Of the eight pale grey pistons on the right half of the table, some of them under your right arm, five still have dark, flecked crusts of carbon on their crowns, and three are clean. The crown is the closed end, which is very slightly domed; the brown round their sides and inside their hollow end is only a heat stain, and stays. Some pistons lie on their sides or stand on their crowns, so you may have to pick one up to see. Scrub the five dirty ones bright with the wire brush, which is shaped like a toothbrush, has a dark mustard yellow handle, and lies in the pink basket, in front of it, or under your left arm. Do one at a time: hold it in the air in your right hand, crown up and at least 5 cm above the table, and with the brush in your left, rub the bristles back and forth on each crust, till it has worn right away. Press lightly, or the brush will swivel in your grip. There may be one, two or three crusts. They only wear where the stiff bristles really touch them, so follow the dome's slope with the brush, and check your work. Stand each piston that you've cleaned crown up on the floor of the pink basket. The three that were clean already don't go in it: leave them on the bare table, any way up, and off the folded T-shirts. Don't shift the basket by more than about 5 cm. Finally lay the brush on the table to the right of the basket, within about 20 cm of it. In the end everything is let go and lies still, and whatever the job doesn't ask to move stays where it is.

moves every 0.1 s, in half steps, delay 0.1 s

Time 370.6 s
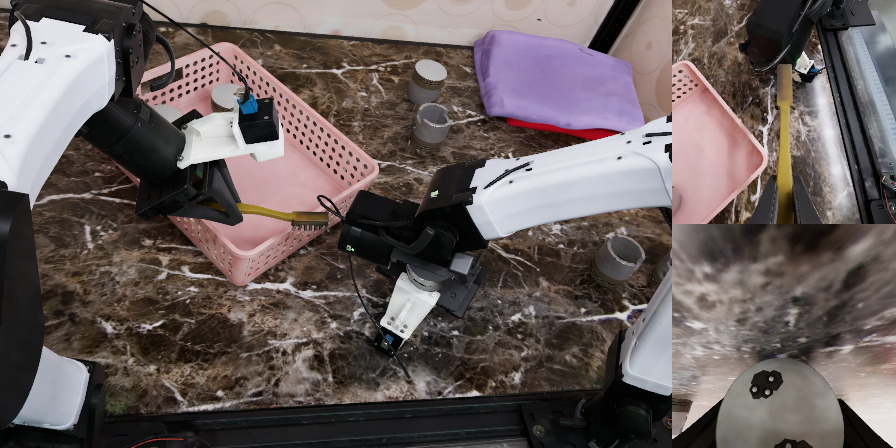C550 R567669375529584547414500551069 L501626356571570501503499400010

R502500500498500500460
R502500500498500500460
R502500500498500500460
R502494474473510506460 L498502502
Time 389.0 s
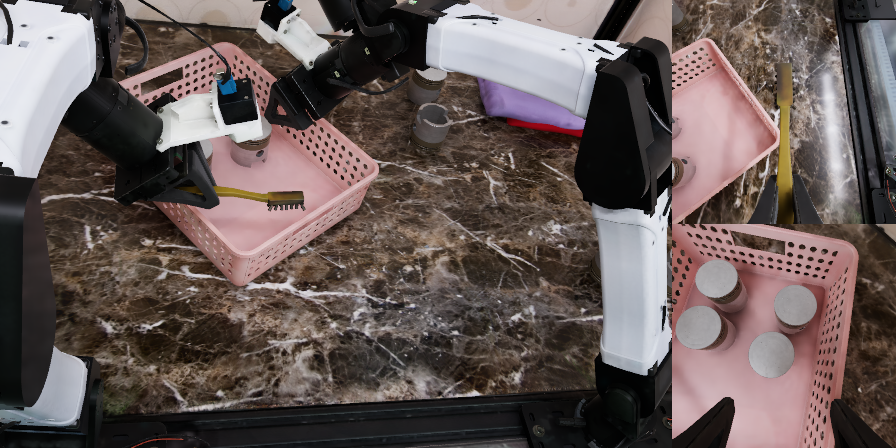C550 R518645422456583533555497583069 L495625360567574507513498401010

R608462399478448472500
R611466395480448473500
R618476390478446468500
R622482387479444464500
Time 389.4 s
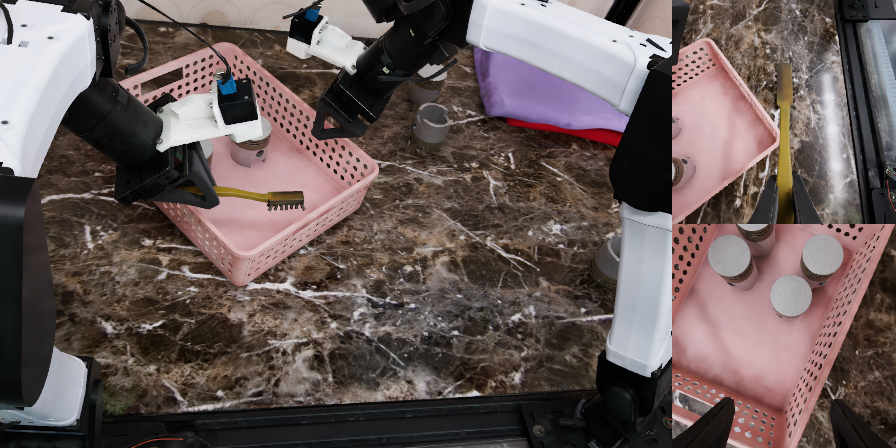C550 R531641412463591519536496593069 L495625360567574507513498401010

R624486399481440463500
R629486412482440461500
R622492446486442461500
R614498471488446462500
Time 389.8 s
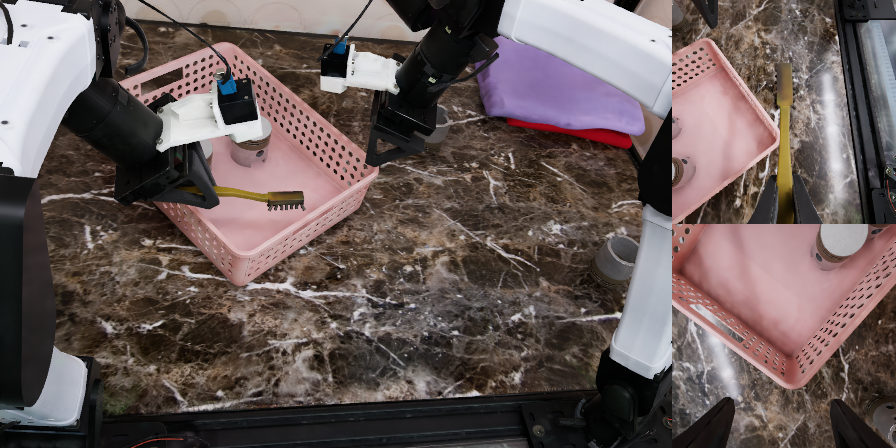C550 R546640403476597506511496599069 L495625360567574507513498401010

R595500498491452466500
R579504516491456468500
R567520526488460470506
R563526528486462470506
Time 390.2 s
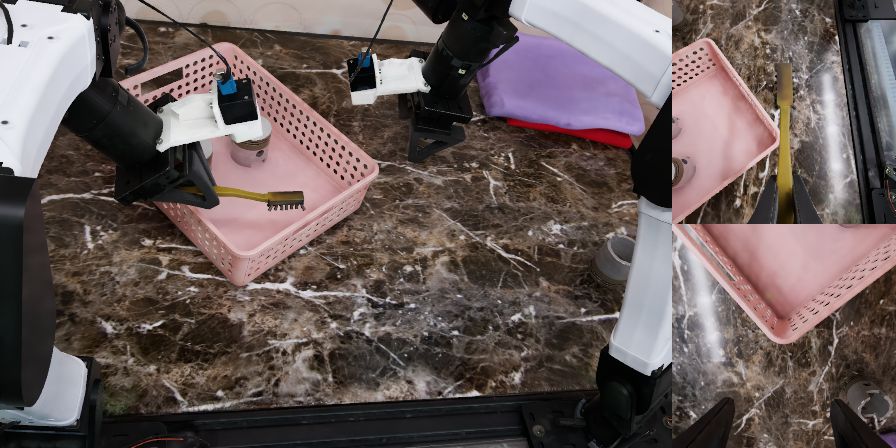C550 R556639408489599505490494599070 L495625360567574507513498401010

R560524529488464470505
R558518531490466472500
R558516531492466472500
R558518531490466472500
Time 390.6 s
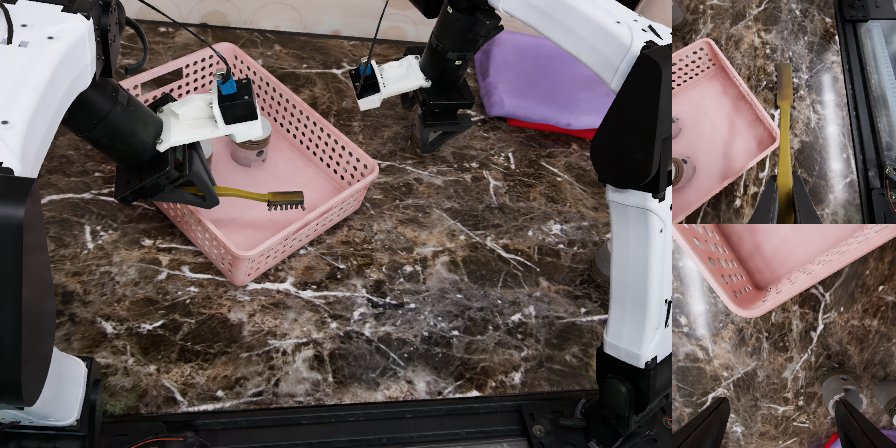C550 R561644419500600507475494597076 L495625360567574507513498401010

R558520533490466472500
R556520533490468472500
R558522533492468472505
R558520533492468472505
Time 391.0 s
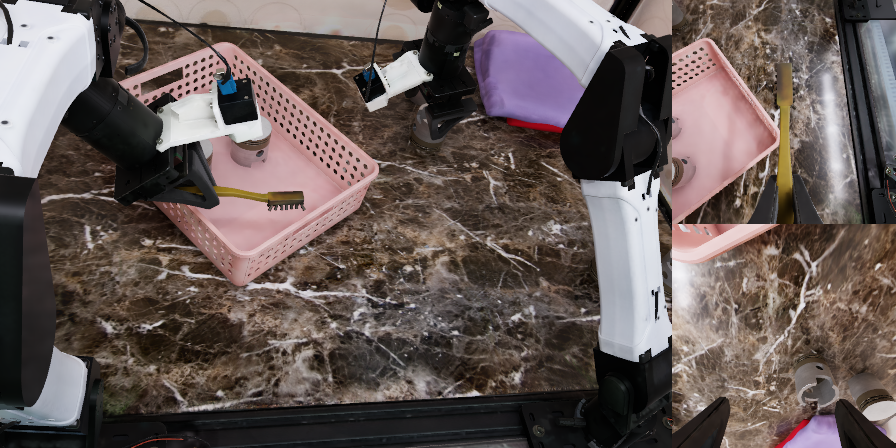C550 R565647430510599512461493592077 L495625360567574507513498401010

R555520535492468474505
R553520538494468475500
R553522538494468475500
R553522540496468475500
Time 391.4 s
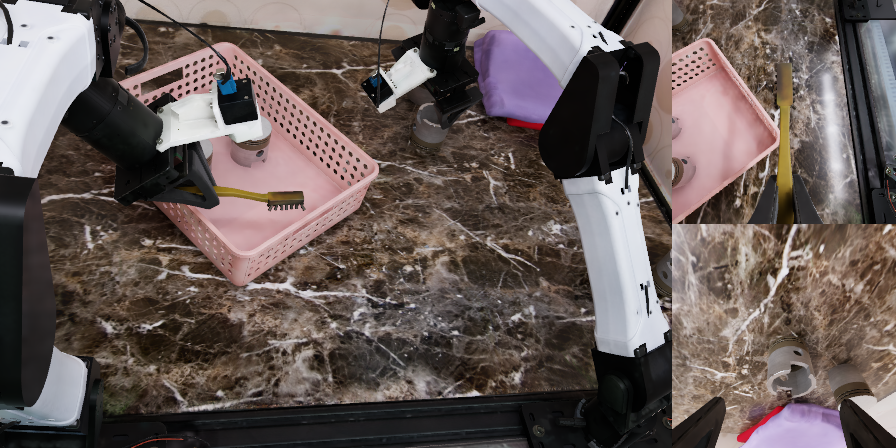C550 R569650440517597518449493586082 L495625360567574507513498401010

R549524536495472479500
R548526532495478481500
R537520512492484487500
R527512498489490490500
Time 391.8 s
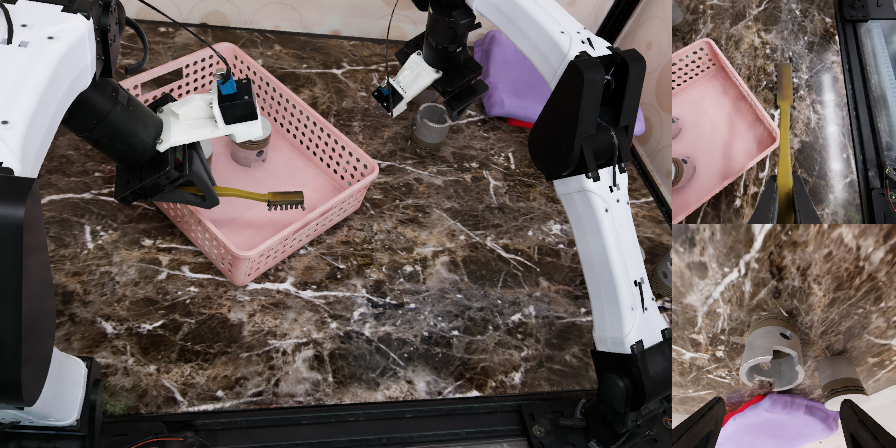C550 R574654448523594524440495580082 L495625360567574507513498401010

R520506487489492494500
R519504483487494494500
R519506479485496494500
R518506476485496494500
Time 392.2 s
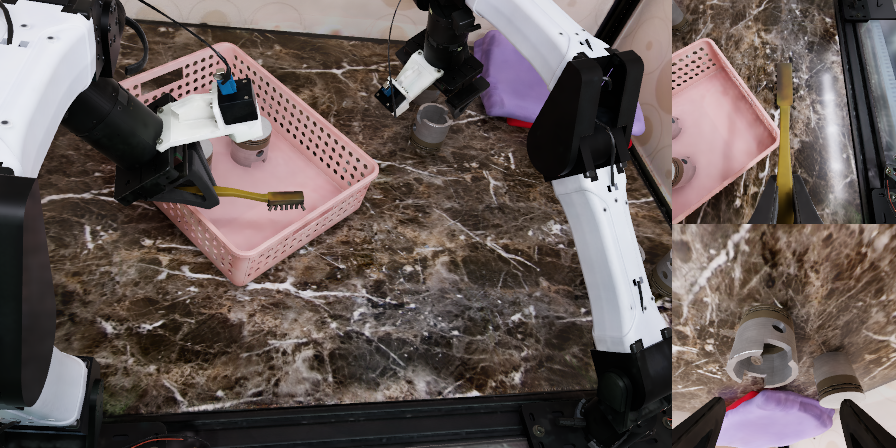C550 R575654450524594526438494578082 L495625360567574507513498401010

R518508476486498496500
R515506480488500496500
R511506483490500499500
R503498490
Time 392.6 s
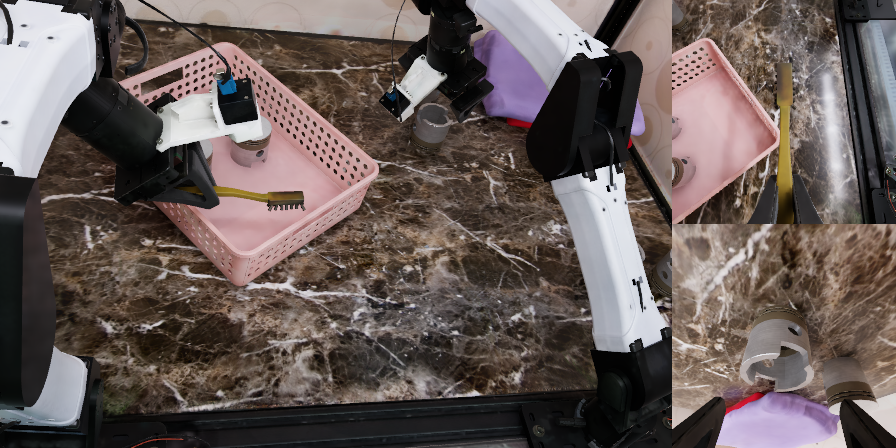C550 R577655448526594521437500577082 L495625360567574507513498401010

R499498496
R496496499
R495498503
R495498503
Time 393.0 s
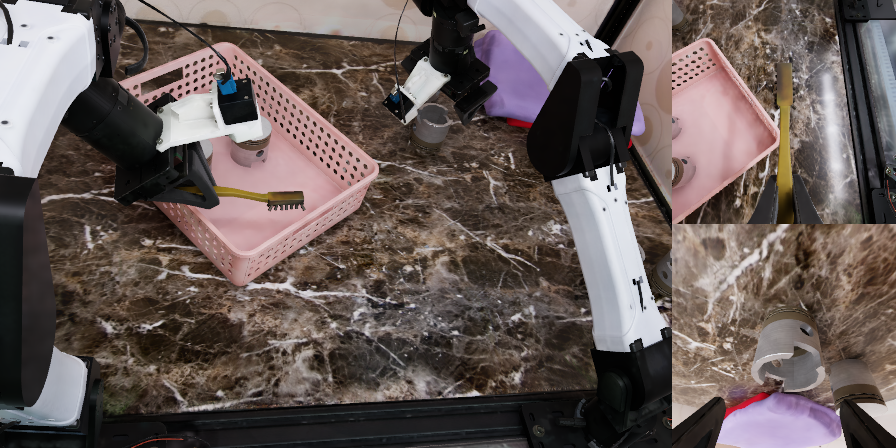C550 R578655447527594519437502577082 L495625360567574507513498401010

R495498503
R498504500
R500506500
R500506500
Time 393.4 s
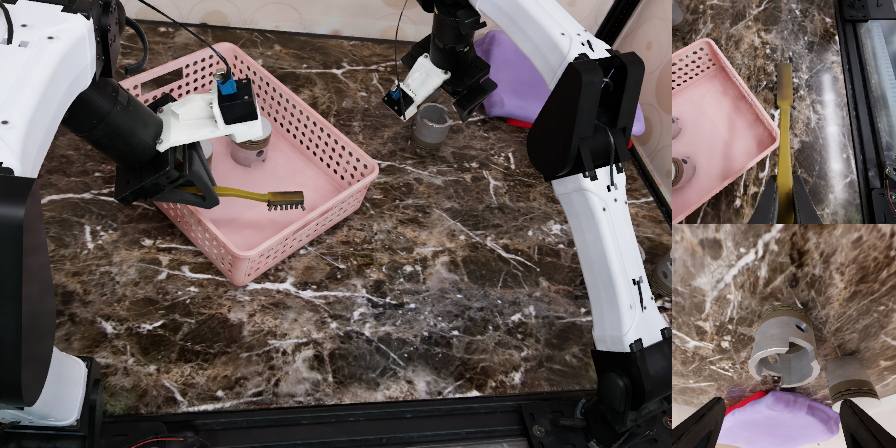C550 R577654447526594520437501577082 L495625360567574507513498401010

R500506500
R500506500
hold
hold
hold
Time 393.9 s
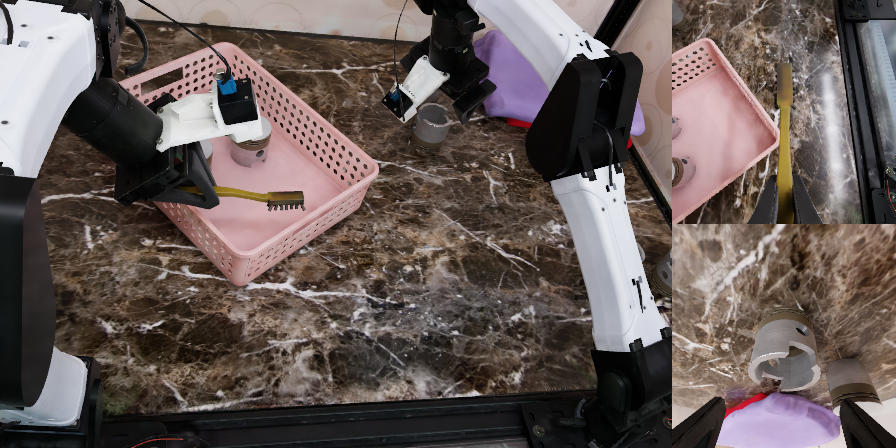C550 R577655447526595520437501577082 L495625360567574507513498401010

R503496521520504489500
R506494543538508479500
R501506531540504474500
R485494516542500474500
R476486509537498481500
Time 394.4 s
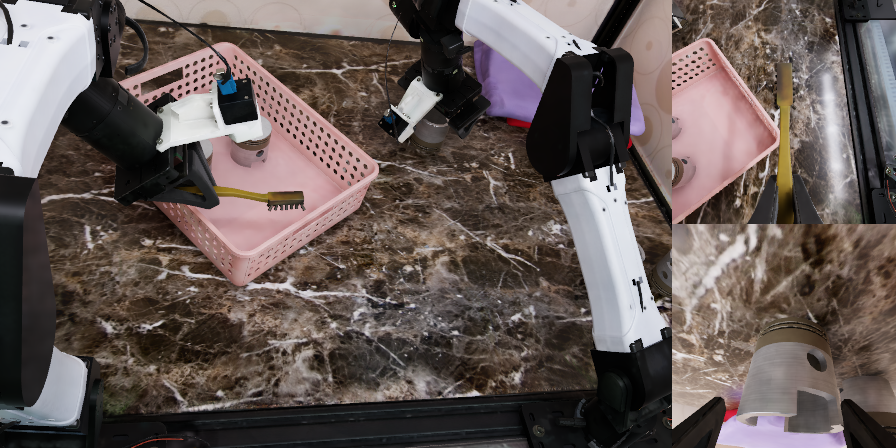C550 R580665447537590522438506578082 L495625360567574507513498401010

R475480516534498491500
R487482522527500496500
R499484518522502499500
R502480514518502499500
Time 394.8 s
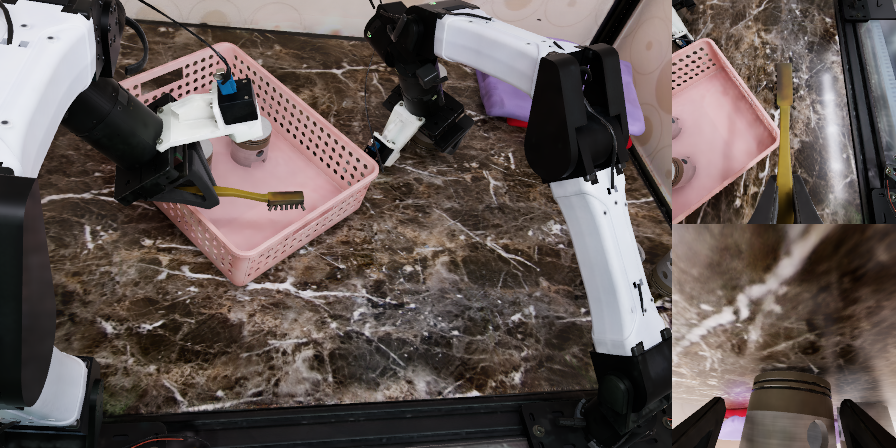C550 R577670446542586528436506577082 L495625360567574507513498401010

R500478510514502500500
R498466514516502500486
R498464514514502500486
R500464510514502500492
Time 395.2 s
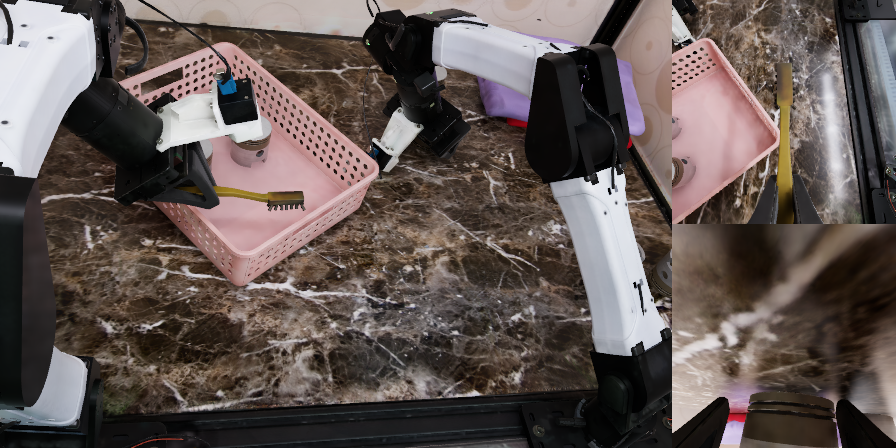C550 R577673446543586529437506577073 L495625360567574507513498401010

R500462510514502500500
R500462510514502500500
R500462510512502500500
R499464510512500500500
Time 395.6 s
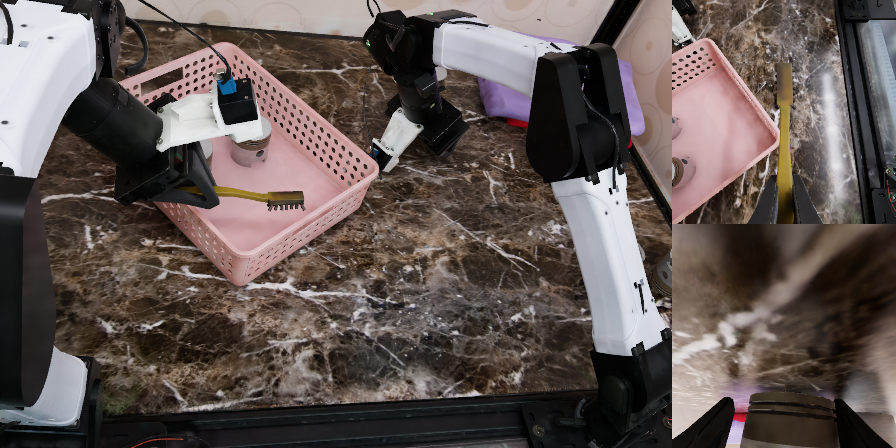C550 R578673446543585530437505577069 L495625360567574507513498401010

R497468510510500501500
R497478506506500501500
R496492501
R496504499498498500460
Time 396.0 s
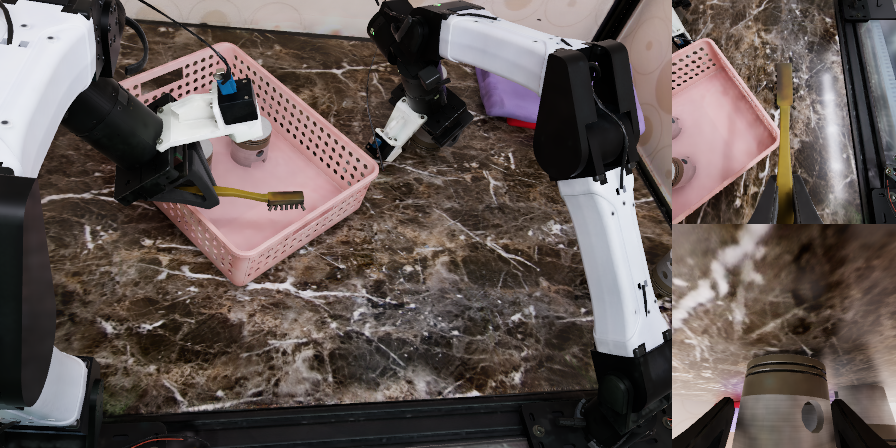C550 R578668448543584534437500578069 L495625360567574507513498401010

R496506497498498500460
R496506497498498500460
R496506497498500500460
R488488474480502515460
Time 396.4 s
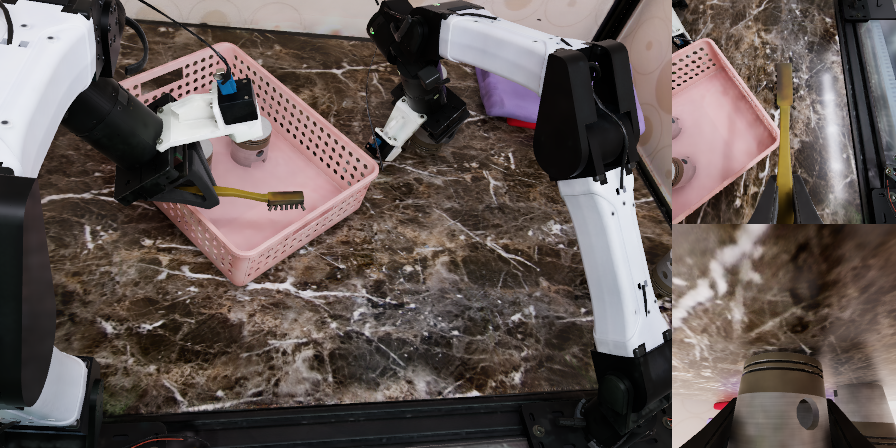C550 R577668448543584534437500578055 L495625360567574507513498401010

R477468452461506532490
R462452444457512556490
R457454437457516572490
R468484406448518577490
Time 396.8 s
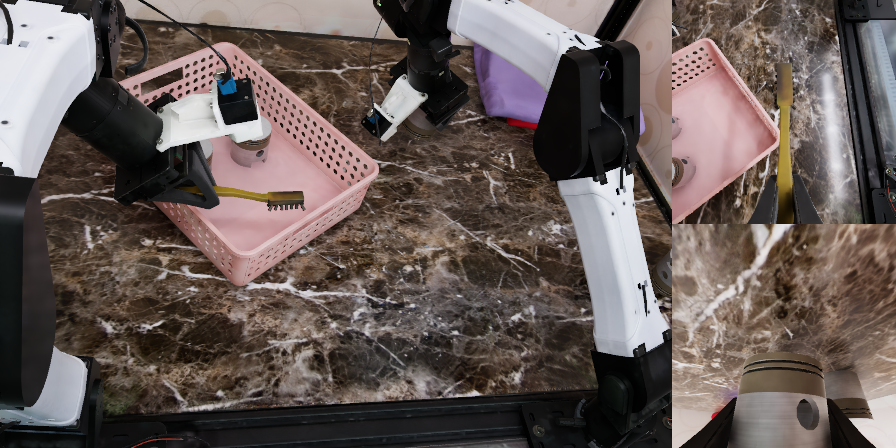C550 R571660445528592526438496578055 L495625360567574507513498401010

R471484386445518581490
R466476376449518585490
R456472378454518590490
R450472387459518595490
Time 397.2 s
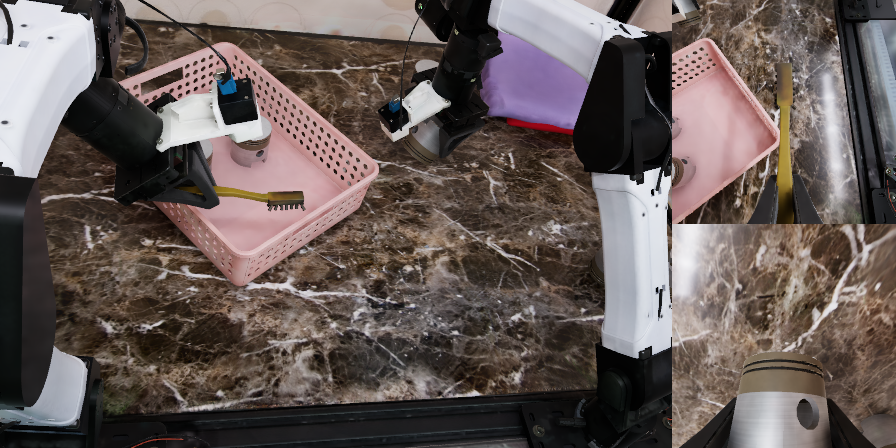C550 R571660428497600499447499585055 L495625360567574507513498401010

R449474397463518598490
R448472403467518600490
R448468405470518603490
R458472405475518597490
